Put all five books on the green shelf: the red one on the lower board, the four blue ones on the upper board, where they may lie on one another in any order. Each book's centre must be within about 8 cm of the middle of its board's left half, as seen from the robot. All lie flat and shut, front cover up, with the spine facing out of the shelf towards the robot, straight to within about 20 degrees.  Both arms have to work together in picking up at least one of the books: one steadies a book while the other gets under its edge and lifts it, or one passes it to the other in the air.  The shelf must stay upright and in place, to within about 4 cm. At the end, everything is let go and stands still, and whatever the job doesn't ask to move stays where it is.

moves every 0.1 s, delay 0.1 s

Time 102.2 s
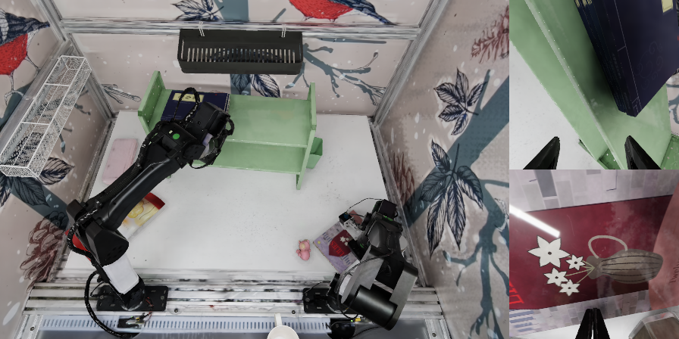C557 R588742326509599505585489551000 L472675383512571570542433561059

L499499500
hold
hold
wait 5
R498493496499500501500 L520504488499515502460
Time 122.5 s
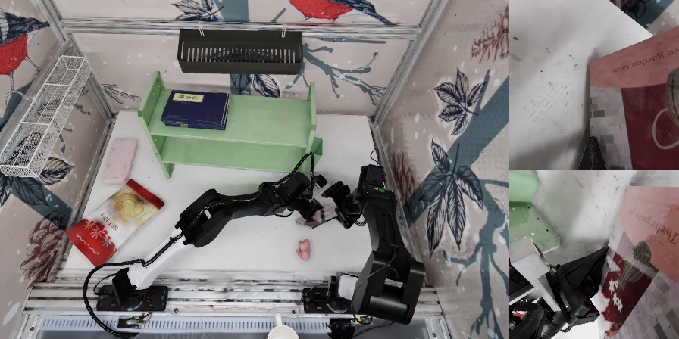C557 R566718356468586540554552433082 L562745366582556506535458417000

R522511491491507490500 L497506497
R521511491492507490500 L497506497
R518510492493506491500 L497506497
R516507494495505492500 L497506497
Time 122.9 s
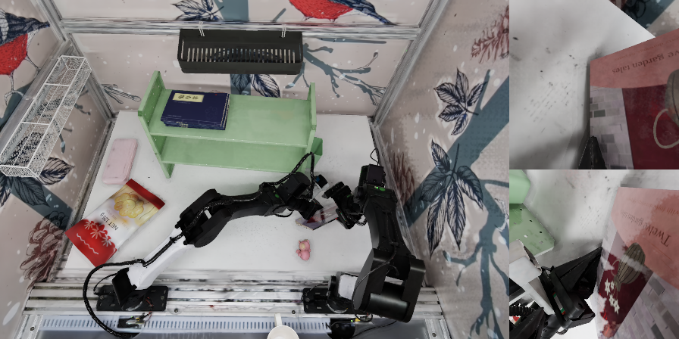C557 R567719356469587538554549431082 L562745366582556506535458417000

R512506496496504494500 L497506497
R509503498498503495500 L497506497
R506501499499502497500 L497506497
R503500500 L497506497
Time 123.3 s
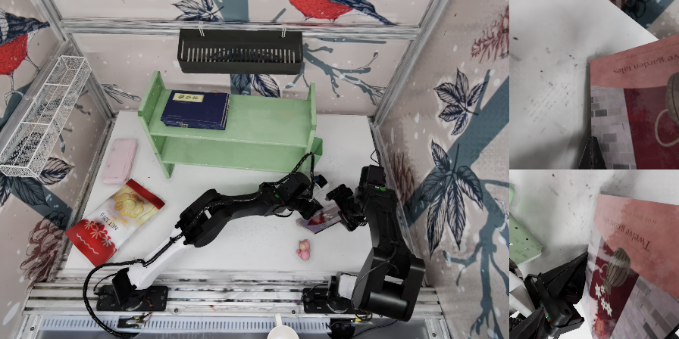C557 R569720354475591534554542427082 L562745366582556506535458417000

L497506497
L497506497
L497506497
L497506497
R499499501501500500460 L497506497
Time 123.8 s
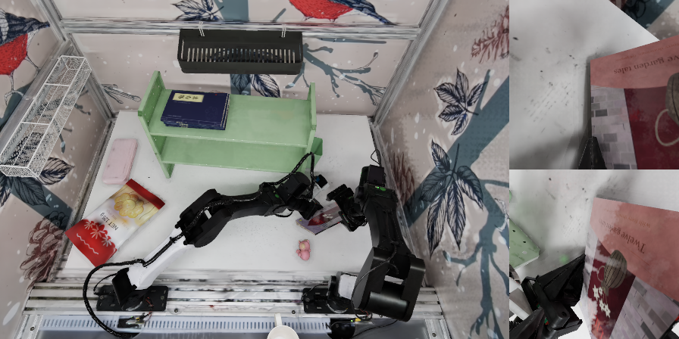C557 R570721354477591534554541426082 L562745366582556506535458417000

R499499501501500500460 L497506497
R499499501501500500460 L497506497
R499499501501500500460 L497506497
R499499501501500500466 L497506497
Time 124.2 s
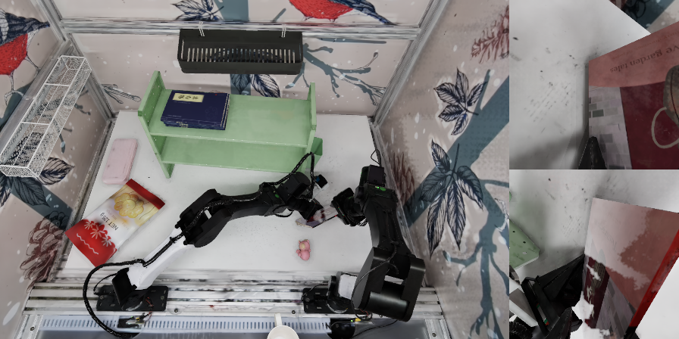C557 R570721354477591534554541426023 L562745366582556506535458417000

R500499501501500500489 L497506497
R499502498 L497506496
R499502498 L497506496
R499502498 L498506496
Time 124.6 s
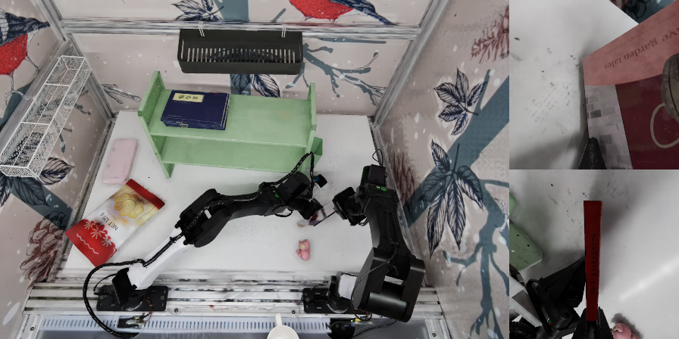C557 R571720355478591536551542425004 L562745366582556506535458417000

R499502498 L498506496
R499502498 L497506496
R499502498 L498506496
R499502498 L498506496
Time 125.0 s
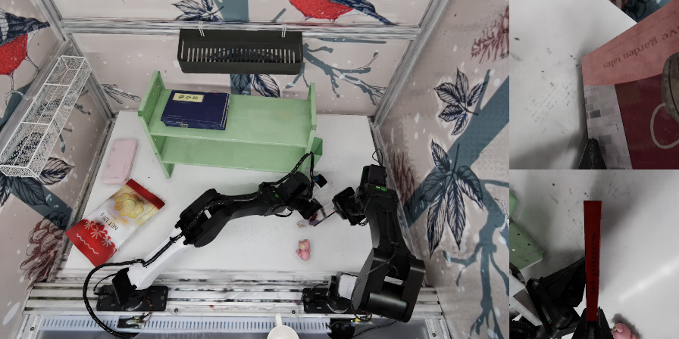C557 R571720355477591536552542426004 L562745366582556506535458417000

R499502496 L498505496
R498501495498499501496 L498504496
R498493495 L494500495500501500500
R499485496 L490495493
R500484498 L479490489500500501500
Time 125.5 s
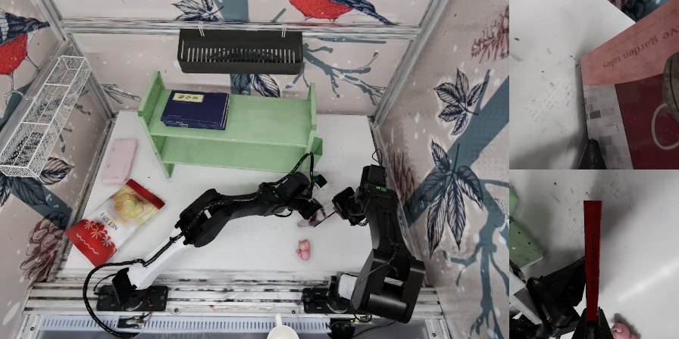C557 R571720354477591535554542427004 L562745366583556506535458416000

R501484503501501500496 L471486487500499503500
R503489505501504500496 L449480482496495509500
R504493503500506500496 L434473480493491513500
R501482497506514497496 L415463480488485514500
